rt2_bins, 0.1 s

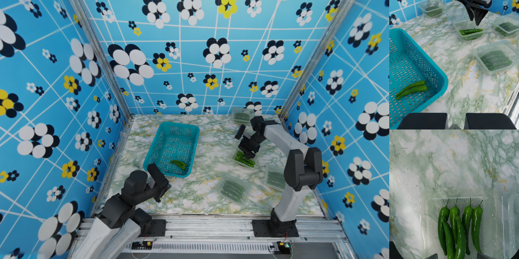R 351 -243 83, 9 32 -94, 88 -47 -8, 55. L 132 181 174, 55 -66 -52, -77 -64 -1, 0. Camera -123 60 875, 64 1 -77, 0 -100 -1

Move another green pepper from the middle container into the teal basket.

0 128 128 128 128 128 128 66 128 128 128 128 128 128 255
